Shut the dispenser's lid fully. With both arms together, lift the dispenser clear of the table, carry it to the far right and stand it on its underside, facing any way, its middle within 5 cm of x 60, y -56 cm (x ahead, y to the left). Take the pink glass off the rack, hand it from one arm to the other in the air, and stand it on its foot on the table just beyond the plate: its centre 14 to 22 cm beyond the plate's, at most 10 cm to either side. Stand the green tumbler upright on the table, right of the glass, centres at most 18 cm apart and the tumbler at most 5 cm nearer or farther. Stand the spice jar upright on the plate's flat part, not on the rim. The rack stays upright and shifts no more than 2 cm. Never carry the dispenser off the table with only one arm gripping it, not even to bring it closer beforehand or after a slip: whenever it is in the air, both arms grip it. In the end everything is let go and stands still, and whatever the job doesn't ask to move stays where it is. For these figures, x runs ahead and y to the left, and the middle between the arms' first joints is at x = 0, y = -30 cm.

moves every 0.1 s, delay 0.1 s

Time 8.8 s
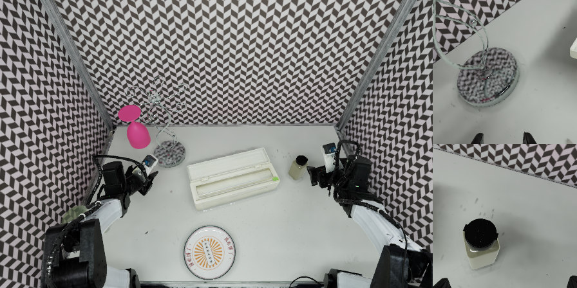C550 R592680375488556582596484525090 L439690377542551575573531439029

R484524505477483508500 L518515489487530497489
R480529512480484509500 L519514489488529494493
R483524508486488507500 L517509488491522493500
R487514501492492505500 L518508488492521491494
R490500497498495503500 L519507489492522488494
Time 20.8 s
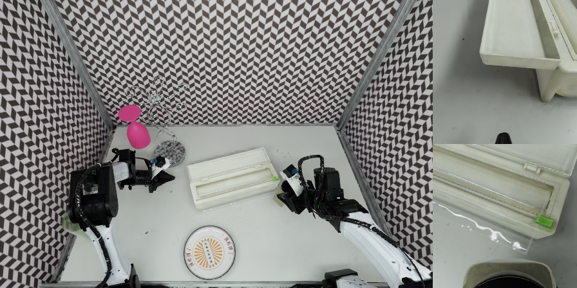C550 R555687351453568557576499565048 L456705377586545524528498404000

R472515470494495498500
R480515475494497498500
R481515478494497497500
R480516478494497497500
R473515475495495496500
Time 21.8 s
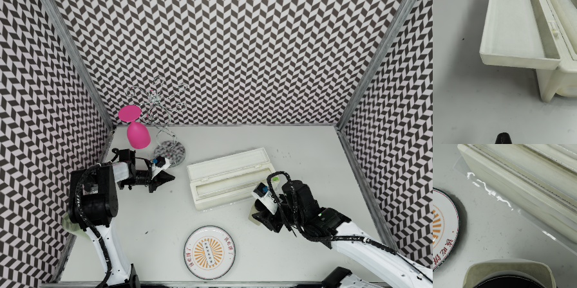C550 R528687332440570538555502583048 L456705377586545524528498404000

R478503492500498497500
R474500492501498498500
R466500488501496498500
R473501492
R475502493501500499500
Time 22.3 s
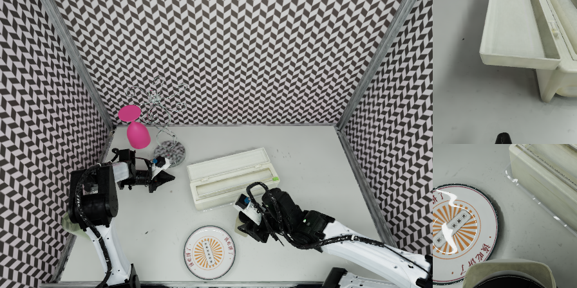C550 R516687324436571529544502590048 L456705377586545524528498404000

R473502492501500498500
R466502487501498498500
R473501491
R473504494502501500500
R471507494502502499500
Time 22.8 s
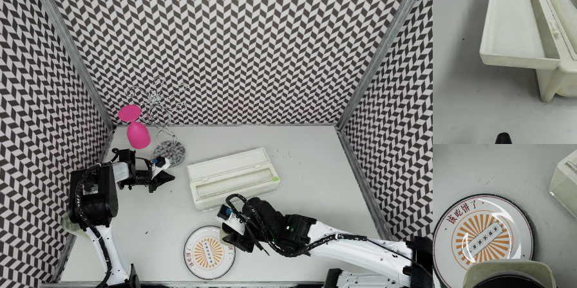C550 R504687316434572523536503593048 L456705377586545524528498404000

R464510490502501499500
R471507493
R477513497502504501500
R482519501503505501500
R482525500503505500500
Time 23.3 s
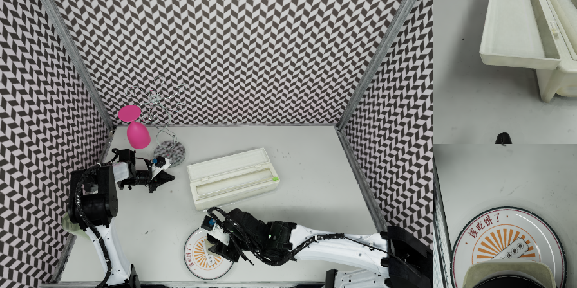C550 R493691311433572520532502595048 L456705377586545524528498404000

R489528501502504499500
R497527504502505499500
R503524507502506499500
R506525507502505498500
R506525506502505498500
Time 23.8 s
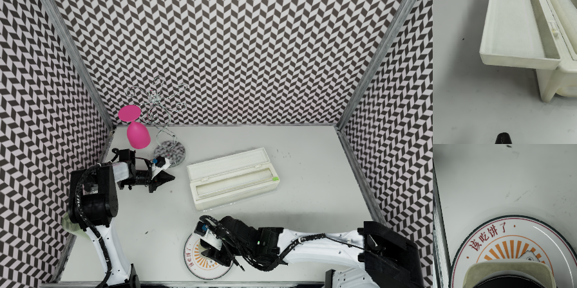C550 R489696309432570520531503595048 L456705377586545524528498404000

R506525506501505497500
R507525505501505497500
R507524505501505497500
R508524505501505497500
R509523505501505496500
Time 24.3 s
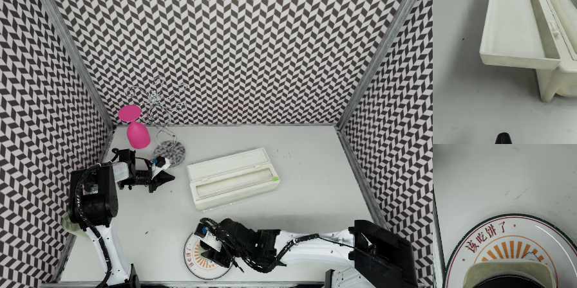C550 R488700309431570520531503595048 L456705377586545524528498404000

R509520505501505496500
R509517505501505496500
R509516505501505496500
R509517504501505496500
R509515504501504496500
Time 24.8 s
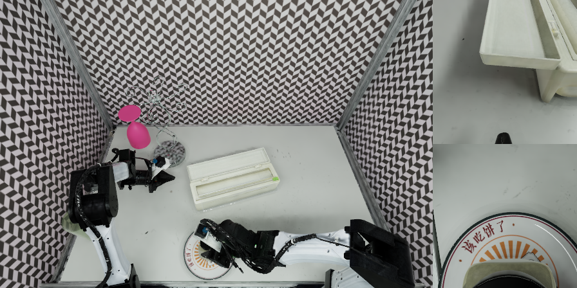C550 R489702310432570522533502595048 L456705377586545524528498404000

R506510502501503498500
R503505501
R503505500
R503505499
R503505498
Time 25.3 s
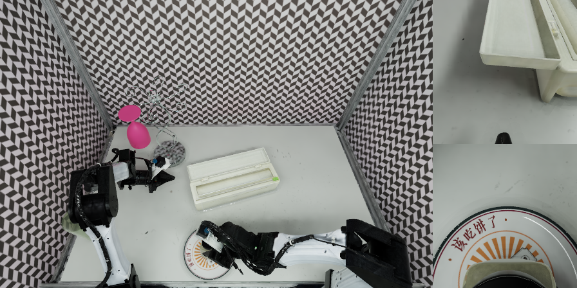C550 R490703311433570525535500594048 L456705377586545524528498404000

R503505498
R503505498
R503505498
R503505498
R503504498
R503504498
R501502499 L506505501
R500500500500500500500 L511509502499501500500
R500500500500500500538 L519515504
R500500500500500500538 L524519507
R503489499501500503522 L525523507
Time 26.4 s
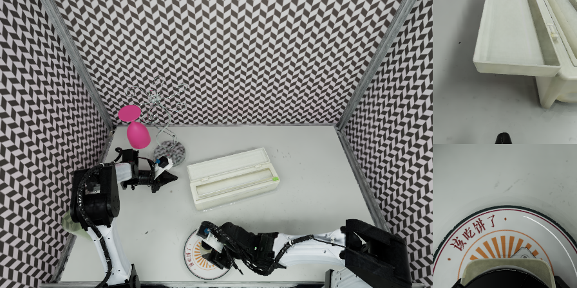C550 R490705311434571525535500594085 L461706377587544523526499403000

R505477498502500507500 L523523508499499501500
R508466497503500510500 L522517510
R507456497505500512500 L522512513
R505455498505500513500 L522506514
R506459497504500512500 L521502514
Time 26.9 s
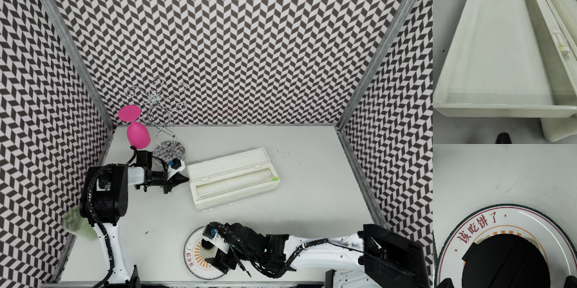C550 R493696310428564527535500594085 L471710379587544521524499403000

R510462497502502511500 L512494514
R512461497499504512500 L503486515
R514459498494508513500 L498478515
R516461498489512514500 L497471512
R518467499485515513500 L499465506
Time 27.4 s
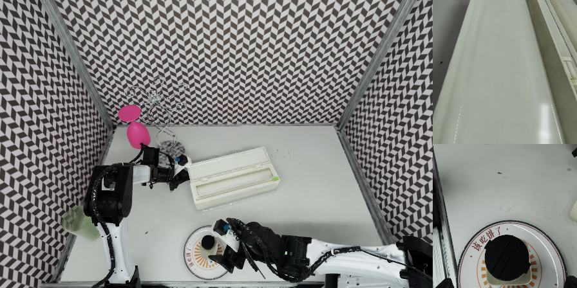C550 R498683308421554530540508591085 L475708381586546520525496403000

R519472500483517512500 L500459502503499499500
R519479504481518510500 L502458497503499499500
R518483507481519509500 L504461493503500499500
R516485512481521508500 L505468487
R515484517482522507500 L506475481
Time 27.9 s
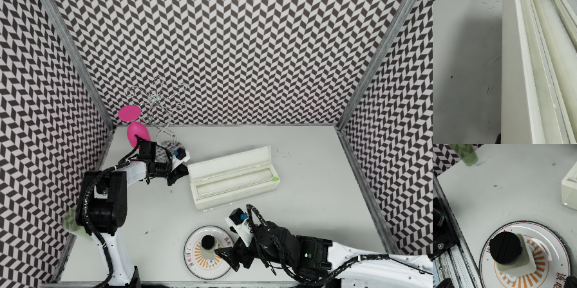C550 R504678308422553534556532577085 L474695379586546523527499404000

R514482523484524507500 L508483475
R512478526485525508500 L510487473
R511479527487526507500 L508491474
R511482528487526506500 L506493475
R512487530488526504500 L504492478503498501514
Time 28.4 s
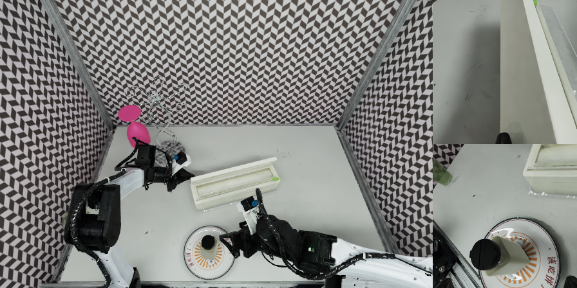C550 R509677316432559544573547550085 L477691367587545521525496403000

R513489532488527503500 L501489481505498503507
R514489532489527503500 L501482486511497508513
R514488531490527503500 L501478489516496511507
R515489531491527503500 L502480490517495514526
R516490531492527503500 L500484492516494514520
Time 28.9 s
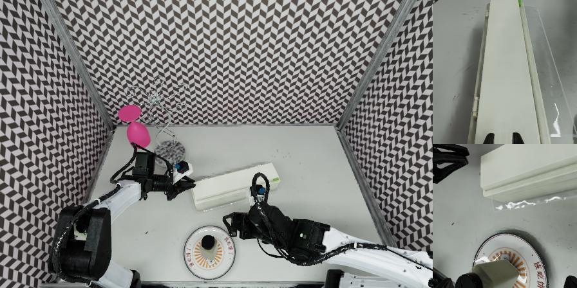C550 R514678326448567553584552516085 L479684358583549527526509404025

R516490532493528503505 L499492498514494514534
R517490532493528503505 L498498502511494513524
R517490532494528503500 L499504504511494515535
R517490532494528503500 L501508504511494516523
R517491531494527502500 L501521504507494518525
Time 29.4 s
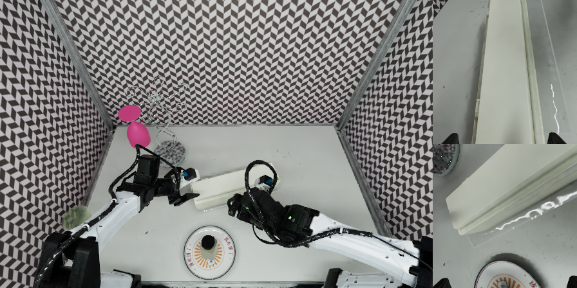C550 R519680337467574559583552482090 L481683355573558537526526407081

R516492531495527502500 L500532506504494519514
R514491524497521502500 L497530509503494515507
R515492524498522501500 L495522510502495511500
R516492527498523501500 L495510511504496506500
R517492533498527501500 L497501512505497503500
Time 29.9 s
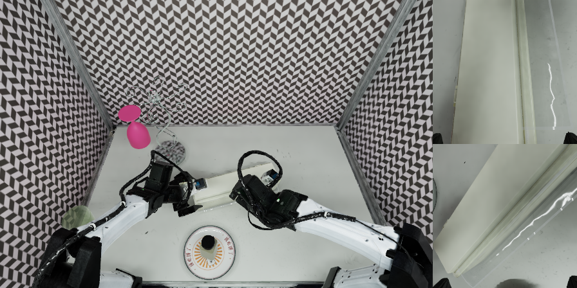C550 R522682346483579559574550455090 L481692354561569538525529408095

R518494534498528501500 L499499510505498501500
R520495533498529501500 L500499509504499501500
R521496532499529501500 L500499508504499501500
R522497532500529501500 L500500507503499501500
R523498532500529500500 L501499505
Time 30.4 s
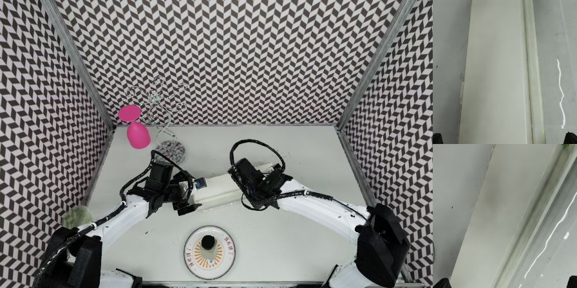C550 R527685359502582557554548431090 L480692355560569541526532409095

R524502531500528499500 L501499503
R523503527500526499500
R521502521501522498500
R518502514500517497500
R514501511500512496500
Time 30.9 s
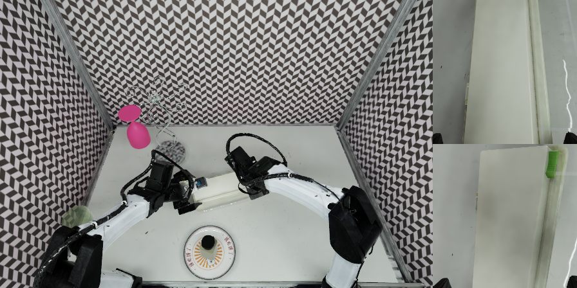C550 R532690368517583552532546417090 L481692356560568542526533409095

R513501509500509496500
R512501508500508496500
R512499508501507496500
R511498508501506496500
R511497508501505496500
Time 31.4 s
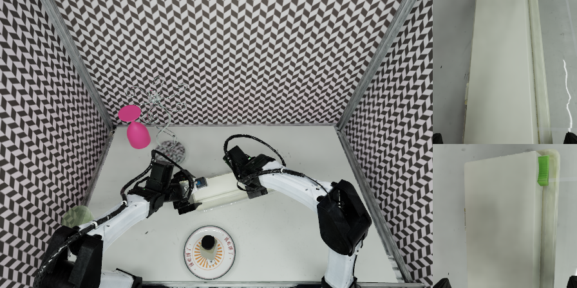C550 R534694370523584549526544414090 L481692356560568542526533409095

R510498508500505496500
R509495507501504496500
R509493506501504496500
R509491505501503497500
R508490505501502497500
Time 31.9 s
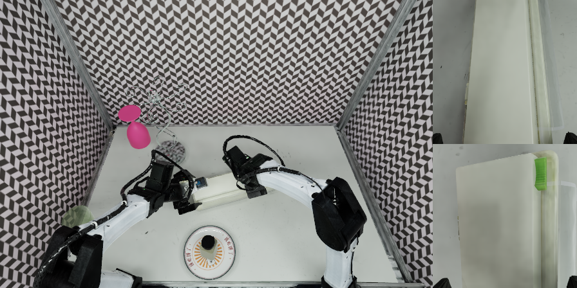C550 R534696371525584548523543413090 L481692356560568542526533409095

R508491504501502497500
R508491504501502497500
R506493503501501497500
R505496502
R503499500
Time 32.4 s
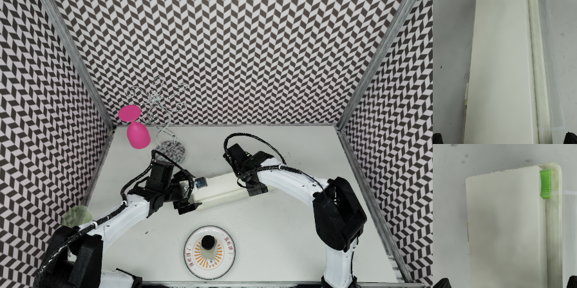C550 R536694372528583548523543413090 L481692356560568542526533409095

hold
hold
hold
hold
R499504501499500500500 L499506500498500500500
R500509500498500499500 L499511501496500501500
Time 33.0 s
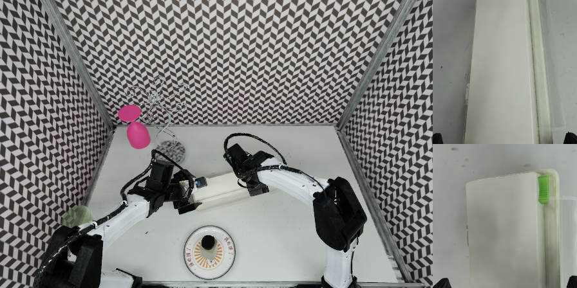C550 R537694372529583548523543412090 L481692356559568542526533409095

R499514501497500498500 L499515501495500501500
R499517500497500498500 L500516501495500501500
R498514503498501498500 L499513503496499501500
R498510507 L499510506497499500500
R497506509 L498506509498499500500
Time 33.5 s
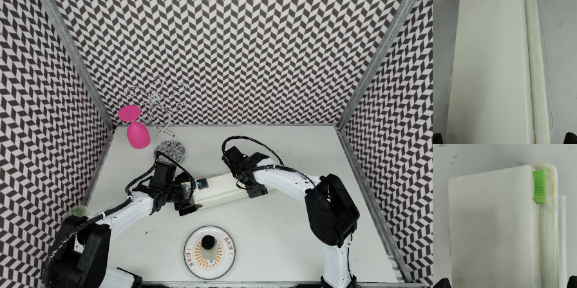C550 R536700372532584544524538411090 L481699356558573537525527407095

R497504510 L498504510499499500500
R498506507500501500500 L497505508498499500500
R498508507 L497507505
R498507506 L497506502
R498509504500501501500 L498506500498499500500
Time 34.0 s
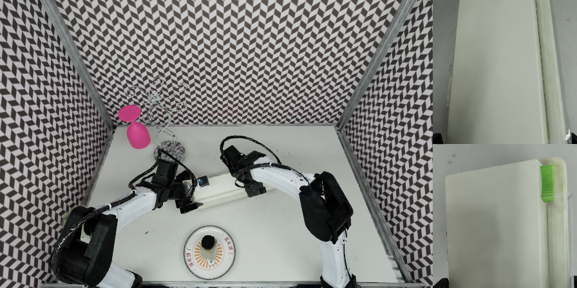C550 R536701374533584543524537410090 L481701359557574535525525407095

R499511502499501500500 L498506499
R499511502 L498505499
R499512501 L498506498498500500500
R499514499498500500500 L499507497
R499514499 L499507497
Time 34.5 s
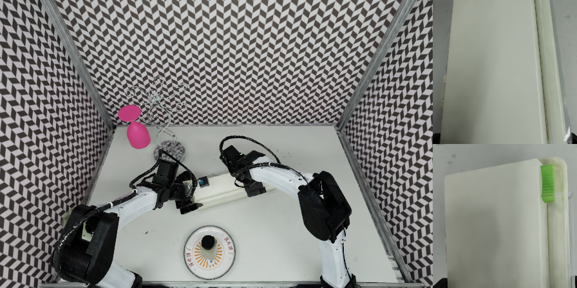C550 R536702374534584543524536410091 L481702359556575535525524406095

R499514499 L499506497
R499513499 L498506498
R499513499 L498506498
R499512499 L498506497
R499511499 L498506497
R499511498 L498506496
R499510498 L498506496
R499510498 L498506496
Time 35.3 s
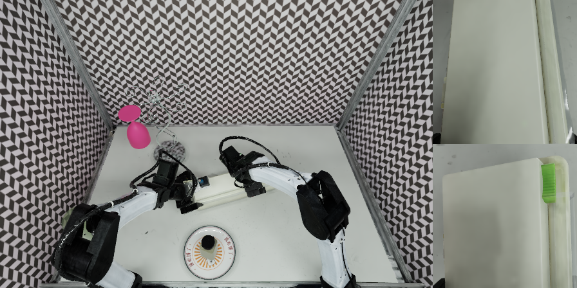C550 R536702374535583543525536410091 L481702359557574535525525406095

R499510498 L498505496
R499510498 L498505496497500501500
R499510498 L498505496497500501500
R499510498 L498505496497500501500
R499510498 L498505496497499501500
R499510498 L498505496497499501500
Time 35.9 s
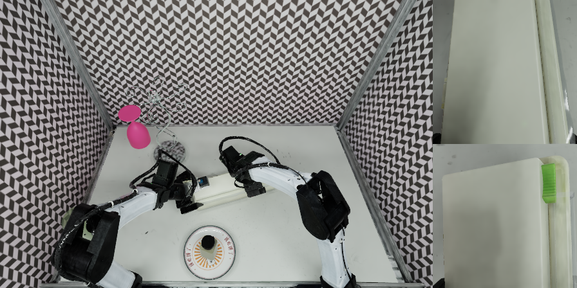C550 R536702374535583543525536410091 L481702359558574535525525406095

R499510498 L498505496497499501500
R499510498 L498505496497499501500
R499509498498500502493 L498505496497499501493
R499509498498500502493 L498505496498499501493
R499510498498500502493 L498504496498500501486
R499509497 L498504497497499501486
R499510497 L498504497497498501486
R499510497 L498505497497498501486
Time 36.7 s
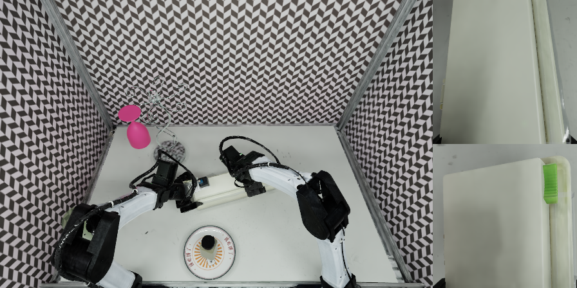C550 R536702375535583543524537410090 L481702359558573535524526406087

R499510497 L498505497497498501493
R499510496 L498505497497498501493
R499510496 L498505497497498501493
R499510496 L498505497497498501490
R499510496 L498505497497498501490
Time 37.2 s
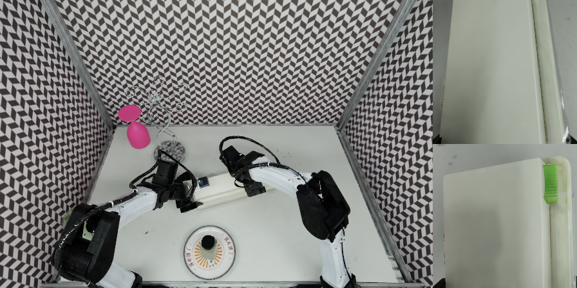C550 R536702375535583543524537410090 L481702359558573535524526406087

R499510496 L498505497497498501490
R499510496 L498505497497498501490
R499509496 L498505497497498501490
R499510496 L498505497497498501490
R499510496 L498505497497498501490
R499510496 L498505497497498501490
R499510496 L498505497497498501490
R499510496 L498505497497498501490
R499510496 L498505497497498501490
R499510496 L498505497497498501490
R499502496 L498500497497498501490
R499494496 L498495497497498501490
R499492496 L498492497497498501490
R499490497 L498490497497498501490
R498489497 L498489497497498501490
R498488497 L498488497497498501490
R499487498 L499488497
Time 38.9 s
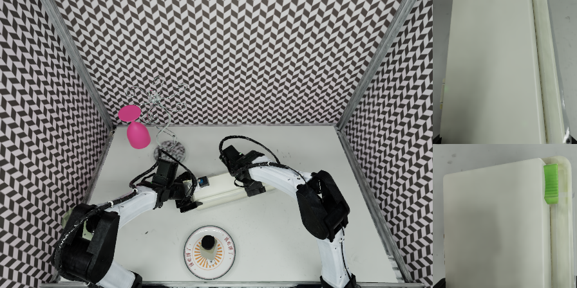C550 R536702375534584542525536410090 L481702359557574534524525406087

R499486498 L499487497
R500486498 L500486497
R500485498 L500485498
R500484499 L500484498
R500483499 L500483498
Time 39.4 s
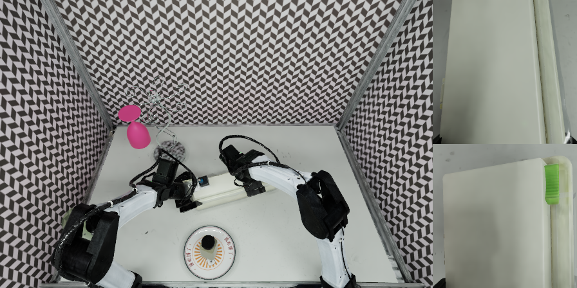C550 R536702374534585541525534409089 L480702359556576534524524406087

R501482499 L501482498
R501481500 L501481498
R501480500 L501480499
R501478501 L501478499
R501477501503501500490 L502477500
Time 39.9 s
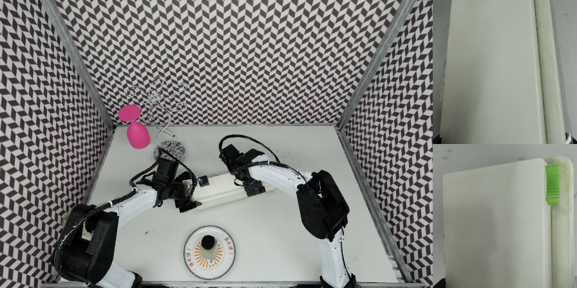C550 R535702374533586540525532409089 L480702358555577532524522406087

R502476502504501500490 L502475500
R502474503504501500490 L502473501503500498490
R502472503505501500490 L502472502503500498490
R502471504505501500490 L503471503504500497490
R503469505506502500490 L503470504504500497490
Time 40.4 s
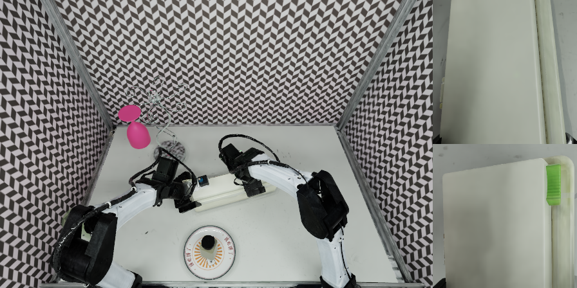C550 R535701373533587537525530408089 L480701357555578530525520405087

R503470506507502500490 L503471505505500497490
R503470506507502500490 L503471505506500497490
R503470507508502500490 L504472506506500497490
R503470507508502500490 L504472506506500497490
R503471508508502500490 L504472507507500497490
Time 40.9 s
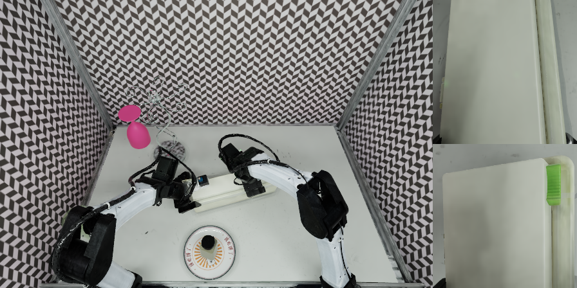C550 R535701372533587536525529408089 L480700357554579529525518405087

R503471508508502499490 L504472507507500497490
R504472509509502499490 L504474508507500497490
R505474510509502499490 L505478509507501497490
R507478509509502499490 L506482510507501496490
R507481508508503499490 L506485510507501496490
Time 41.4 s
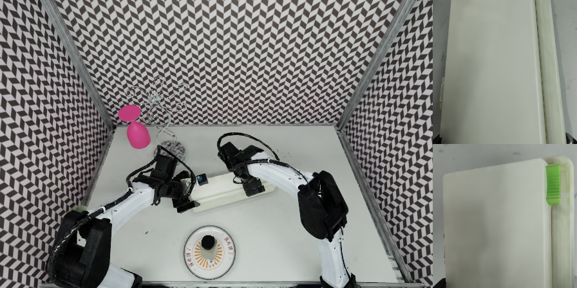C550 R534698372532588536526529408089 L479697356553579530525519405087

R507484507507502499490 L506488509506501496490
R505490506505502499490 L505492507504501497490
R503495504503501499490 L503496504502500497490
R502499503 L502498502
R501501502 L502499501
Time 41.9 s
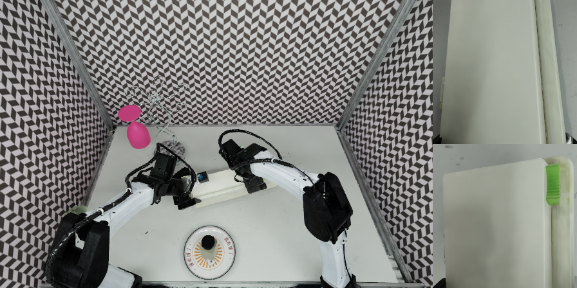C550 R535694373533585541525534409089 L480694358555576533525523406087

R501501502
R501501502
hold
hold
R500502500
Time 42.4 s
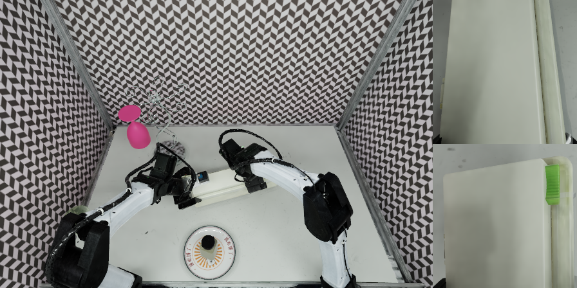C550 R536693374534584541525534409089 L481693358556576534524524406087

R499502500
R498502500 L499502499
R498502499 L498502499
R498502499 L498503499
R502502504 L502502503
R505501508 L506501506
R512499516500498500490 L514500512499497501490
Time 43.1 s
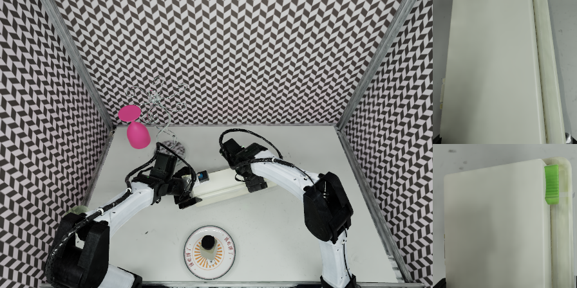C550 R536693374534584542525535410089 L481693359557575534525524406087

R519498523 L521499517498496501490
R524497531500496500490 L527497523499494501490
R526496537501495501490 L529496527499493502490
R517497531501495502490 L521498521500494502490
R517498533501494502490 L521498522500493503490
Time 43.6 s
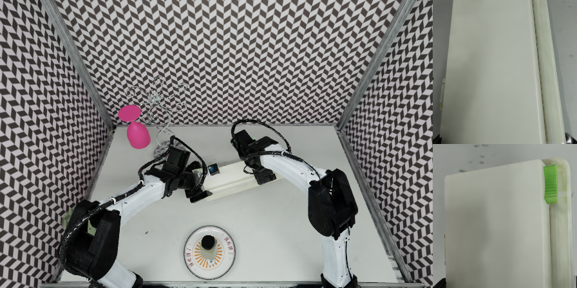C550 R547692383536584542529533410089 L492692366557574535528522407087

R517499535501493502490 L522499523500492503490
R513501532501494503490 L518500521499493504490
R514503535501493503490 L519502522499491504490
R513506539500492503490 L520503522499490505490
R508508535500492504490 L515504520499490505490
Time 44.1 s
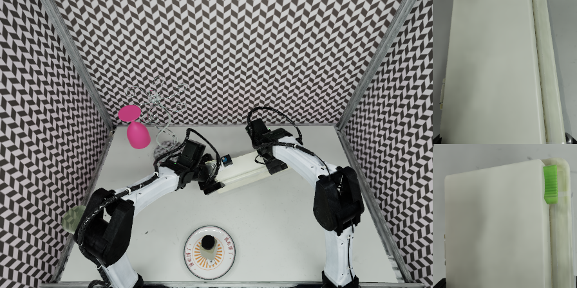C550 R557688392535583544533532411089 L503689372557573538533522408087

R510508539501491504490 L518504522499490505490
R512508540501491505490 L520504522500489506490
R508507537502491505490 L515504521500490506490
R509507540503491505490 L518504522501489506490
R510507541503490506490 L519504522501489506490
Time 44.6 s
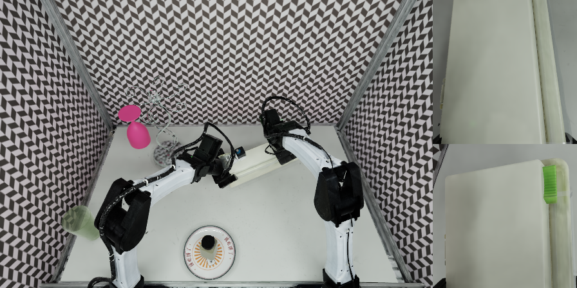C550 R566688401534583544539530413089 L514689378555573540539520410087

R512507546503489506490 L523504525501488507490
R513507548503488506490 L525505526502487507490
R511507546504488506490 L523505524502487507490
R508507545504488507490 L521506523503487507490
R506508542504488507490 L519506521503488507490
